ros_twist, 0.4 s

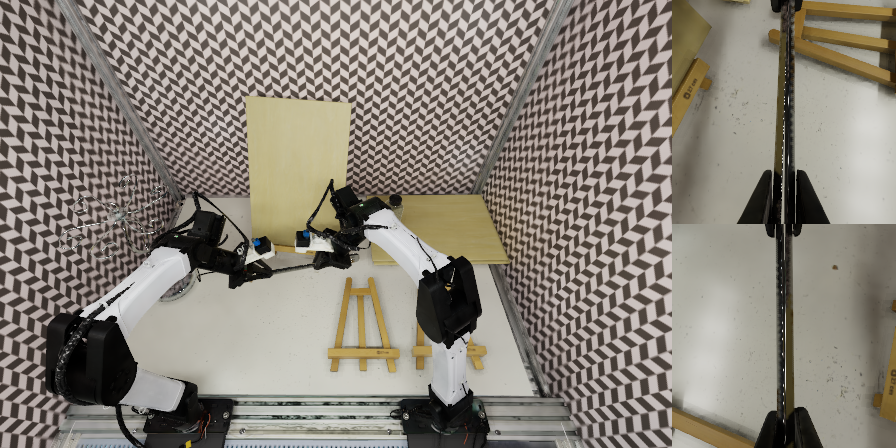R 321 -1 183, -11 63 -77, 99 17 -1, 9. L 298 131 183, 13 -74 -66, -98 -18 1, 11. Camera -110 -59 881, 63 1 -78, 0 -100 -1

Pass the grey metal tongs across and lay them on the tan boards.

right_twist: {linear: {x: 0.002, y: 0.001, z: 0.003}, angular: {x: 0.01, y: -0.02, z: 0.00}}
right_gripper: {position: 0.000}
left_twist: {linear: {x: -0.004, y: 0.003, z: 0.002}, angular: {x: 0.00, y: 0.01, z: -0.01}}
left_gripper: {position: 0.045}
